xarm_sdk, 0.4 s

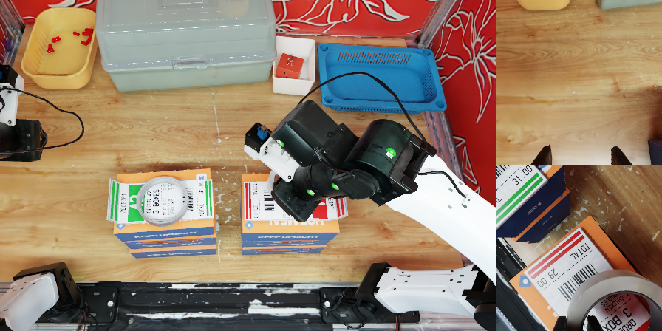R 141 -100 247, 23 32 -92, 78 -62 -2, 12. L 245 339 234, 55 0 -83, -1 -100 -1, 40. Camera -128 -16 852, 47 -4 -88, -1 -100 5
right.set_servo_cartesian([140.7, -100.4, 246.9, -178.9, -23.5, 51.2])
right.set_gripper_position(111)
left.set_servo_cartesian([245.4, 339.0, 233.6, -179.3, -33.6, -1.0])
left.set_gripper_position(373)

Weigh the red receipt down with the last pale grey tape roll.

right.set_servo_cartesian([128.0, -101.4, 205.5, -179.5, -21.5, 49.5])
right.set_gripper_position(0)
left.set_servo_cartesian([245.3, 339.2, 233.6, -179.3, -33.6, -1.0])
left.set_gripper_position(372)
